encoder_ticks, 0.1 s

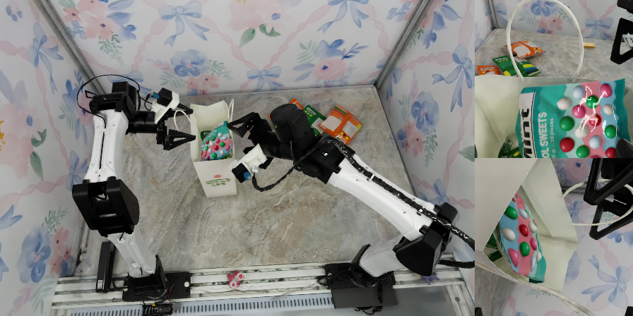R joints 44 86 86 -29 -9 -96, 311 32 328, 51 71 -49, 28 40 87, 93. L joints 4 110 111 -84 73 81, 380 170 310, 9 -95 -30, -99 -11 5, 92. Camera -103 46 970, 49 0 -87, -5 -100 -2
2550,3029,3025,1720,1948,960,93,2088,3301,3307,1091,2876,2965,92

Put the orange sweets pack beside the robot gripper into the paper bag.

2550,3029,3025,1720,1948,960,93,2090,3297,3322,1087,2904,2977,93
